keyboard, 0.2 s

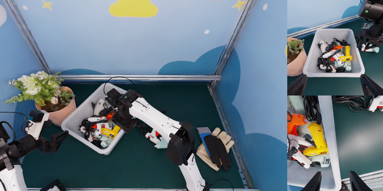R -92 723 415, -17 98 7, 79 18 -59, 49. L -327 571 323, 45 43 79, 87 -1 -49, 91. Camera 895, 1 76 65, 100 -1 0

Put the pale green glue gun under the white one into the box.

R> d27 f1 s4 k2 e5 l2
